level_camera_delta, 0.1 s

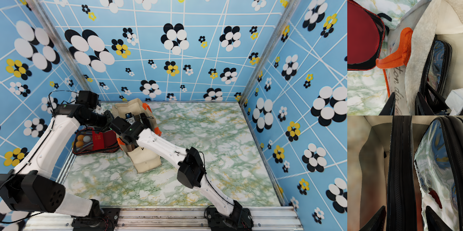R -203 651 401, -15 81 57, 95 -5 32, 56. L -299 574 410, 28 88 40, 79 -44 43, 28. Camera 798, 0 77 64, 100 0 0

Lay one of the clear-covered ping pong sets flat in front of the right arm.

R496504503502500505501 L498497496502500500490
